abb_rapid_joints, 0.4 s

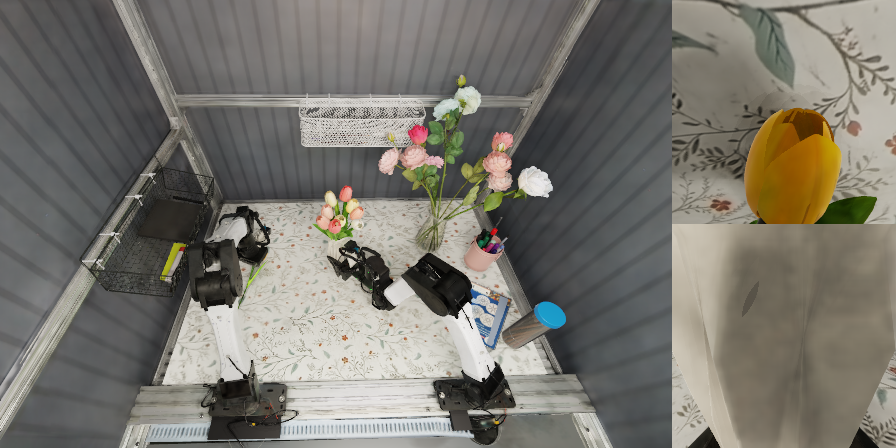R joints 38 133 58 70 -4 -1, 427 59 76, 72 68 -9, 69 -73 0, 62. L joints 7 126 95 -58 1 27, 420 352 24, 2 -1 -100, -36 -93 0, 3. Camera -110 74 887, 64 -1 -77, -2 -100 0
T_ROB_R: MoveAbsJ [38.2,132.6,57.8,70.1,-4.3,-0.9], vmax, fine, tool0;
T_ROB_R: g_MoveTo 61.5;
T_ROB_L: MoveAbsJ [6.7,125.6,95.5,-58.3,0.7,27.5], vmax, fine, tool0;
T_ROB_L: g_MoveTo 3.0;

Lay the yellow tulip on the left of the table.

T_ROB_R: g_MoveTo 56.5;
T_ROB_L: g_MoveTo 26.3;
